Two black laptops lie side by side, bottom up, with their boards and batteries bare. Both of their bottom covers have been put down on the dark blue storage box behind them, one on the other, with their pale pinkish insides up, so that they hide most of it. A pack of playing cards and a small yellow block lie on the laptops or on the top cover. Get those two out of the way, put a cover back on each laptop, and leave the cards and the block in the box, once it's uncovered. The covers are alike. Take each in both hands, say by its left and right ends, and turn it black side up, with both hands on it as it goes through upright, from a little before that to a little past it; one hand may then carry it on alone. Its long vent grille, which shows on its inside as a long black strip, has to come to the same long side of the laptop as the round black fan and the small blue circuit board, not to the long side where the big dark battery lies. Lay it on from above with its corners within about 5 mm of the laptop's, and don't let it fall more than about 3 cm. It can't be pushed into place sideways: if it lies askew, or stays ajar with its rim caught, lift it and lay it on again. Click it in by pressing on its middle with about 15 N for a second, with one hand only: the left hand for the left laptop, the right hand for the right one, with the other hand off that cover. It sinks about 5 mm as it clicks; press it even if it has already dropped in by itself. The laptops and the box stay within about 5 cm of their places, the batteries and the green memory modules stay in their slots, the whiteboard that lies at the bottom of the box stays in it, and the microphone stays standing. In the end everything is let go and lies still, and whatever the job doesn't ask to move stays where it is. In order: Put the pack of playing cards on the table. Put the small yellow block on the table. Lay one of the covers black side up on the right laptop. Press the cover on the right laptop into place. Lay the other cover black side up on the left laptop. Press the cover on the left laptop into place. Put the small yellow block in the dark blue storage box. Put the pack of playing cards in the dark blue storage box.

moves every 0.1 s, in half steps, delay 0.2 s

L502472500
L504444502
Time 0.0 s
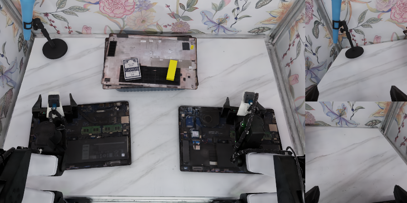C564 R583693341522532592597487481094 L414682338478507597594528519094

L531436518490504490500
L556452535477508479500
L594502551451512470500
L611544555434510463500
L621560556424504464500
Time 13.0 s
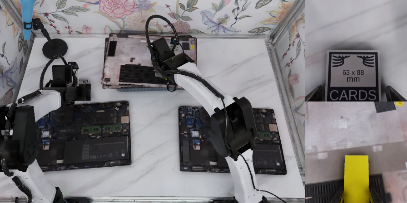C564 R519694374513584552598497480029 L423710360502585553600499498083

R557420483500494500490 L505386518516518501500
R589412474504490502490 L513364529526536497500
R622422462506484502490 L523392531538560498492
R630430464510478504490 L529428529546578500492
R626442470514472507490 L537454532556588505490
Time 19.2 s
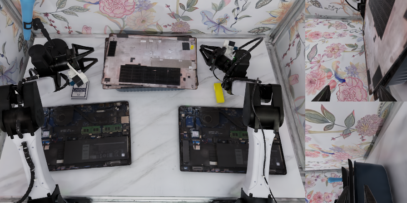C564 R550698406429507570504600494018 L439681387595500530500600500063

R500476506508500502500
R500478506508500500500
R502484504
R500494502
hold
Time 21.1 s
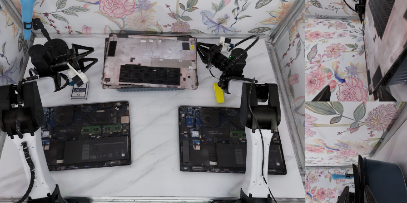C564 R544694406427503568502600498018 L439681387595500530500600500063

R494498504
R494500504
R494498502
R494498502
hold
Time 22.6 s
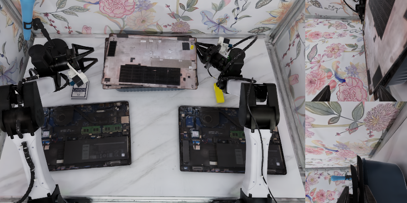C564 R543695407428503569502600497006 L439681387595500530500600500063

R500496500500500502495
R500496498500500502495
R504474498
R506454498
R504434498500498502495
R498416498500496502495
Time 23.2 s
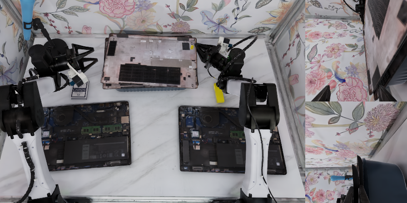C564 R543695407428504569502600497006 L439681387595500530500600500063

R492414498502488502495
R486422497504480502495
R486440497504482502495
R492456494502486504495
R498472492500492504495
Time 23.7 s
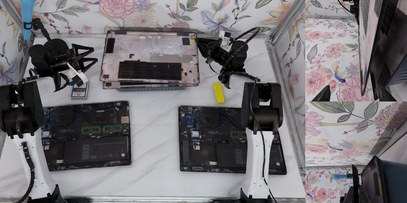C564 R542686408425504566504600498006 L439681387595500530500600500063

R500472494502494504495
R502470496502496504495
R502470496502496504495
R502470498
R502470500
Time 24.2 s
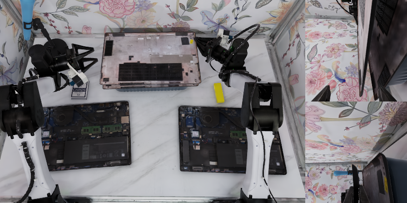C564 R541686407423505564503600496006 L439681387595500530500600500063

R502472500
R500478500
R500488500
hold
R500506502
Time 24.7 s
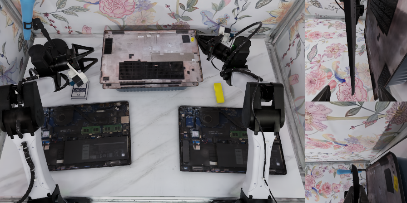C564 R542681407422503563502600498006 L439681387595500530500600500063

R500508502
R500508502
R500508502
R500508502
R500508500
R500508500
R500508500
R500508500
R500508500
R500508500
R500508500
R500508500
R492508500 L512494497
R488506499 L522490495
R482506499 L528488493
R488508501 L526486493
R484508501 L522482495500502500500
R484506501 L520478495502504500500
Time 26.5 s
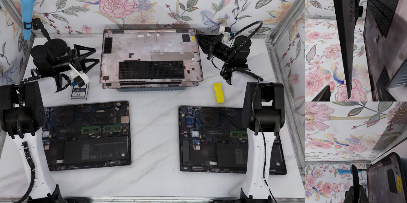C564 R541681407422503563502600498006 L442682386596500529500600498063

R484506501 L520476495502506500500
R484506501 L522476493502506500500
R484506501 L524476493502508500500
R486508501 L522476495502506500500
R488506501 L514476497
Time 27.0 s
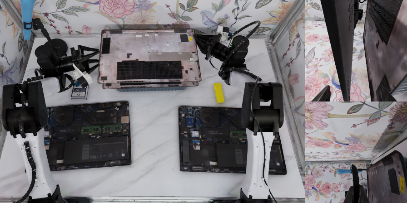C564 R539681407422503563502600498006 L445682386596500527500600498063

R492506502 L510476498
R494506502 L506476498
R494506502 L506476498
R494506502 L506476498
R494506502 L506476498
R494506500 L506476498
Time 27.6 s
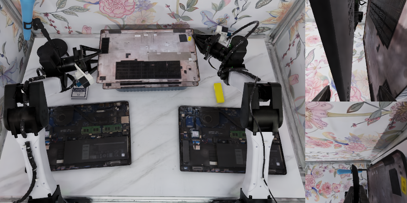C564 R539681407422503563502600498006 L446682385596500526500600497063

R498506500 L504478498
R500506500 L502480498
R502506500 L500482498
R502506500 L500486498
R502506500 L500494498
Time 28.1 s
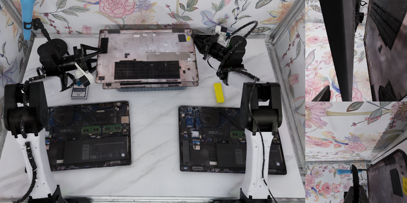C564 R538681407422503563502600498006 L447680385597500526500600498063

R502506500
R502506500
R500506500 L500504500
R500506500
R500506500
R500506500
R500506500
R500504500
hold
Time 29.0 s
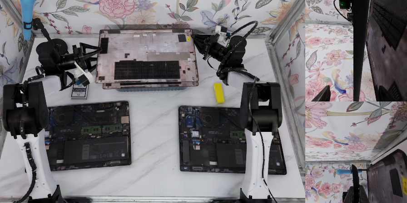C564 R538681407422503563502600498006 L447678385597500525500600499063

hold
hold
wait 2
L498502500500500500460
L500504500500500500460
L500504500500500500460
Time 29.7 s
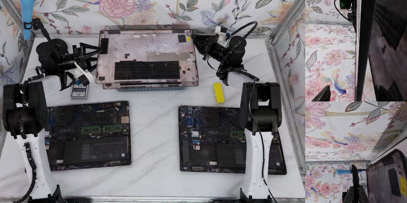C564 R538682407422503563502600498006 L447678385597500525500600499044

L500502500500500500476
L500502500500500500490
L498502500500500500495
L500502500500500500495
L500502500500500500495
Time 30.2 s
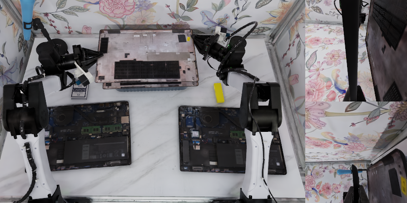C564 R538682407422503563501600497006 L447678385597500525500600499006

R503502476494500498495 L503498478492502500495
R506504452488500497495 L504492456486502499495
R510502420478502499495 L509484428476502499495
R509480406478500499495 L510460414476502499495
R511464392476500499495 L513442403474502501495
R514470383472500499495 L515444395470502501495
R516486367464502498495 L518456385462502500495
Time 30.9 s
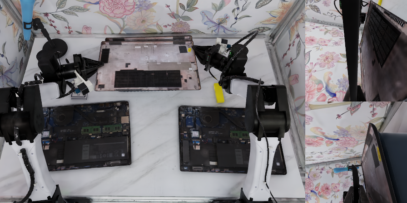C564 R539684393423512562502598483006 L448679372597503525501599484006

R519504359460502498495 L520470379458502500495
R519514353454502498495 L520476375452502500495
R517520349450502498495 L518478375448502499495
R518530345438500499495 L518484379436502499495
R516542343428500499495 L518490383426502500495
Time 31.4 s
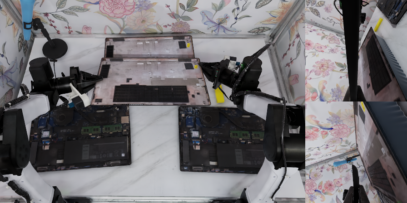C564 R543680366423526559501592462006 L452670349597509522500593463006

R516556345416500498495 L517500395416500500495
R514568344410500500495 L517508401408500500495
R513570346406498499495 L516514411404500499495
R511568346404498499495 L514514419402500501495
R509552348404498499495 L514508427404500499495
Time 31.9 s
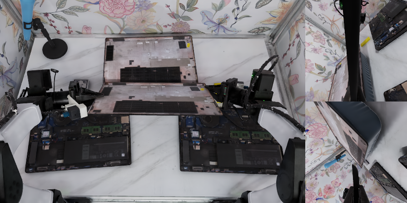C564 R546683342424547544501569428006 L455667331597517516500570429006

R509532352408498500495 L513498433406500499495
R509520352410498500495 L513496435408500500495
R509516348408498500495 L513496437408500500495
R509512348406498499495 L511502440406500499495
R507510350402498499495 L511508446404500499495
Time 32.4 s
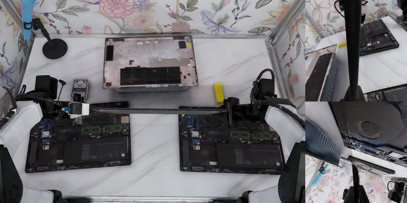C564 R549689322423562516501525403006 L457669320597523505499526404006

R507508354402500499495 L510514452402500499495
R507504358402500501495 L510516456402500501495
R506494368408500502495 L510514462406500501495
R504488378412500502495 L510514468410500502495
R501482390420500502495 L507510472420500502495
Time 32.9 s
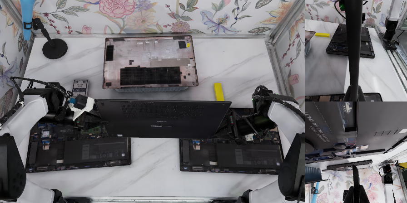C564 R551691304423562486499477403006 L460673312597523492497478402006

R501476400428500503495 L505508476426500502495
R498476418444498503495 L503500480442500501495
R495476434456498504495 L501496484456498502495
R495478446466498502495 L499494486466498500495
R494478450472498503495 L499494488470498501495
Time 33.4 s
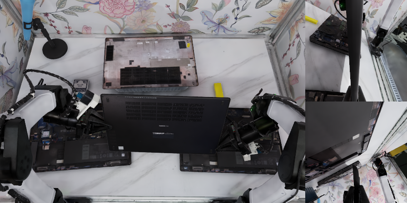C564 R552691296423557471498452412006 L461675310597520485496453412006

R494478452472498503495 L499494488470498501495
R494480454474498503495 L498494490472498501495
R494480460478498503495 L498494492476498501495
R496480468482498503495 L498494494482498499495
R497482478488498503495 L500494496486498499495
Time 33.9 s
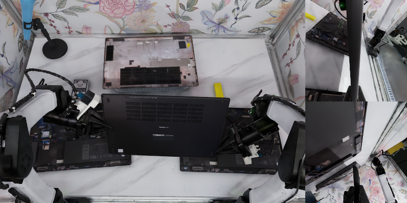C564 R552691293423554467498446416006 L461675309597520483496447416006

R497486484492498504495 L500496498492498500495
R496490490
R496494494
R496494496 L500498504
R498496498 L500500504
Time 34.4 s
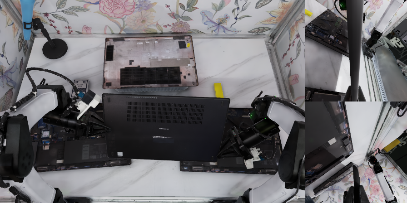C564 R552689290423552464498441419006 L461674307596519482496442419006

R498496498 L500500504
R498496498502498502535 L500500504
R498496498502498502535 L500500504
R498498500500500500524 L500500504506498498495
L500500504512500497495
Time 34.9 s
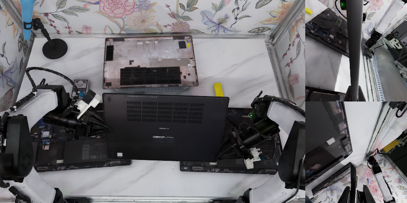C564 R552689290423552463500442419027 L461674307596519482497438422006

L500500504514500497495
L500500504514500497495
L500500504512500497495
R535496514516504501500 L500500504510500496495
R571494523534504502500 L500498504508500498495
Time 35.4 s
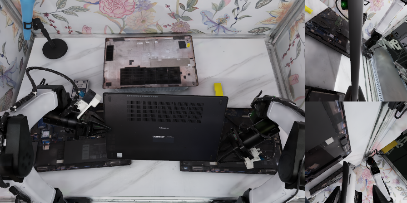C564 R552689289423552462501442419040 L461674307596519482497438422006

R608488535556494499500 L508496500496494498495
R628486540574480492500 L514492497484488499495
R620486538585458480500 L520484493476484499495
R611488531587442472500 L524474495476482497495
R599488529586430464493 L528474499476482497495
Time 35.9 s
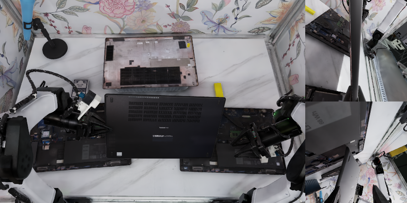C564 R567687294423560479498464407040 L461676307597519485500438421006

R597488531584424458493 L530476503472482493495
R601490533580420452493 L530474507472482491495
R608492541581418446500 L529472511474484491495
R614492550577416440494 L531466514477484489495
R619492556573416433500 L535462516479484487495
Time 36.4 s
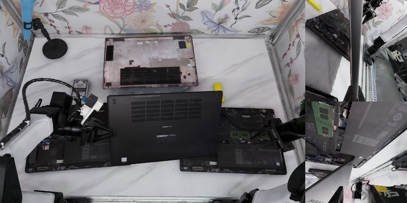C564 R584683297446583489538512408031 L465675303598520494511426434005

R625488560568414427494 L543458516477484487495
R631484564564414421500 L553452519477482487495
R637478569558414415494 L581448528471484487495
R641474573554414411500 L606446535467486484495
R611480561539438430500 L630450546465496484495
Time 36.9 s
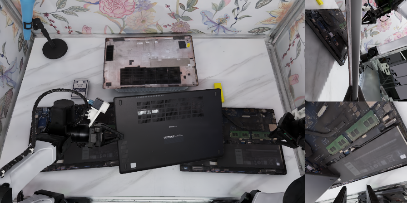C564 R600682300477597502578520441023 L472675301599516497512413452005

R580490548524462453500 L640456555465502484495
R556494539517480471500 L645448563471506483495
R544496534515490479500 L647440563477506481495
R539496530513494483500 L638438553481508481495
R535494530513498485500 L630444544481508481495
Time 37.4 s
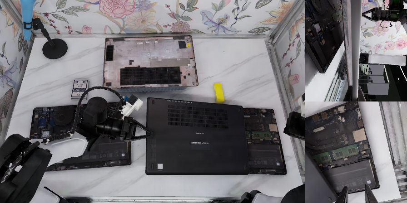C564 R611680304501599513595503469021 L497677304598512483510402485005

R531494528513500489500 L612448537483506483495
R523496525510500490500 L599452533485504485495
R517496519508500494500 L563452523495498486495
R509498512 L537452518503494486495
R504500506 L519454513509492484495
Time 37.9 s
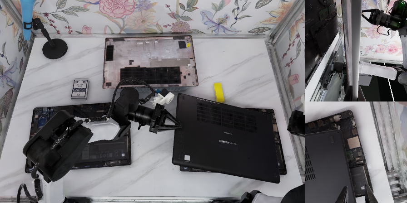C564 R615680307507598518596498471021 L520676311595506470508400505005

R502502504 L517456513513492485495
L517456515515492485495
L517458515515492485495
L515462513515492485495
L512470511513494489495
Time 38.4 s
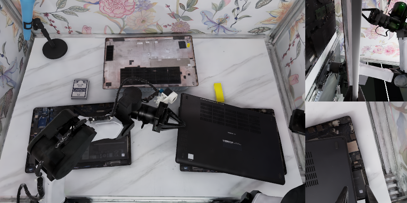C564 R616680308508598519596498471021 L521674311595504470507400507005

L508480506510494490495
L504488504506496494495
L502494504
hold
hold
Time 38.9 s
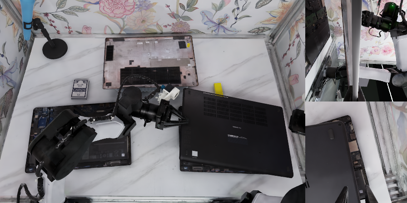C564 R616680308508598519596498471021 L522671312596501473501400502005

hold
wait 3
L506524498500498500495
L512546497500494500495
L510542496
L510544494500494500495
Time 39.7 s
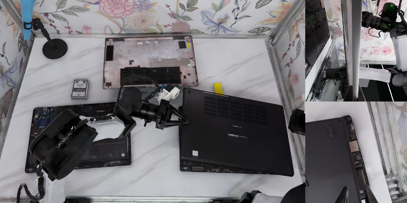C564 R616680308507598519596499471021 L523673313597500474501400501005

L506538494502492498495
L506540494504492498495
L502534494502494500495
L498528494
L496522496
